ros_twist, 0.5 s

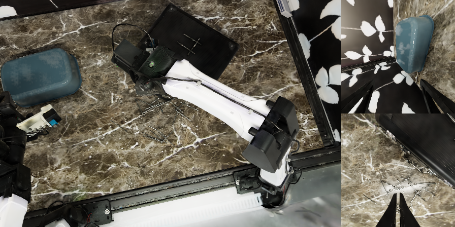R 345 -9 110, 23 2 -97, -15 -99 -6, 7. L 341 371 155, 89 10 -45, -44 -4 -90, 92. Camera 126 -9 747, 19 -5 -98, -20 -98 1

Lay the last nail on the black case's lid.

right_twist: {linear: {x: -0.048, y: 0.068, z: -0.053}, angular: {x: -0.08, y: 0.03, z: 0.31}}
right_gripper: {position: 0.006}
left_twist: {linear: {x: 0.000, y: 0.000, z: 0.000}, angular: {x: 0.00, y: 0.00, z: 0.00}}
left_gripper: {position: 0.092}
